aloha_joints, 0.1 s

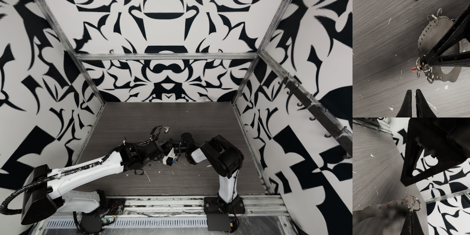R joints 35 112 39 64 -57 -72, 259 44 119, -3 100 -9, 42 9 90, 2. L joints -56 82 61 -51 -25 -27, 219 92 129, 48 1 -88, -38 -90 -22, 8. Camera -54 -53 802, 63 -1 -78, -1 -100 1
[-0.979, 1.438, 1.070, -0.886, -0.443, -0.473, 0.09, 0.611, 1.962, 0.678, 1.123, -0.998, -1.265, 0.02]

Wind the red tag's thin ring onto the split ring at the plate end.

[-1.021, 1.338, 0.904, -0.607, -0.559, -0.409, 0.09, 0.610, 1.962, 0.678, 1.125, -0.997, -1.265, 0.00]
